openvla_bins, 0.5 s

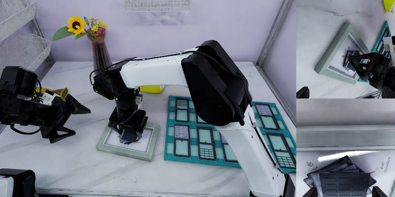R -61 117 639, 2 74 68, 97 16 -20, 62. L -212 71 568, 59 25 77, 60 -77 -21, 85. Camera 558, -2 -73 -68

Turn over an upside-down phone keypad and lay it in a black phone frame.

128 128 128 129 126 129 116 128 128 128 128 128 128 228
